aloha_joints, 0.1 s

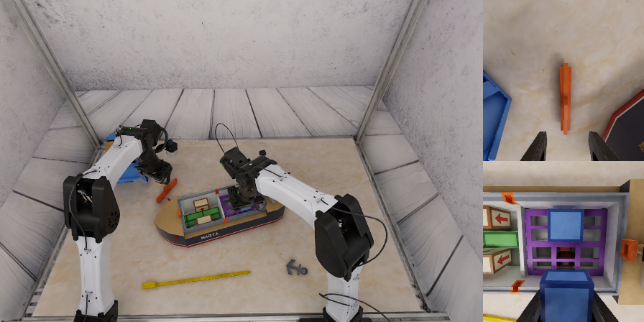R joints 38 107 91 -58 6 21, 341 -62 127, 28 9 -95, 28 -96 -1, 42. L joints -9 128 116 -69 4 21, 466 227 94, 15 -8 -99, -50 -87 0, 39. Camera -136 -49 865, 66 -1 -75, -2 -100 -1
[-0.149, 2.233, 2.023, -1.204, 0.066, 0.368, 0.42, 0.671, 1.871, 1.586, -1.004, 0.106, 0.364, 0.45]

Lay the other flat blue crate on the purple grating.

[-0.149, 2.233, 2.023, -1.204, 0.066, 0.368, 0.41, 0.660, 1.930, 1.628, -0.998, 0.094, 0.353, 0.34]
